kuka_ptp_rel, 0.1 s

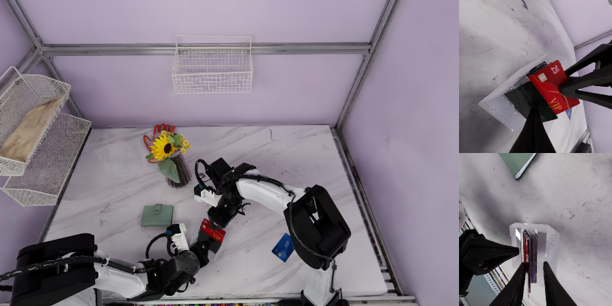R joints 38 105 76 -53 -21 -13, 245 -27 82, -15 36 -92, 77 -54 -34, 23. L joints -71 94 23 33 -33 -81, 191 8 46, 72 -45 -52, 10 -68 72, 0. Camera -115 -65 882, 63 -1 -78, -2 -100 0

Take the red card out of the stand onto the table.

R: PTP_REL {A1 0.05, A2 0.00, A3 0.03, A4 0.00, A5 0.03, A6 0.05}
R: GRIP(23.0)
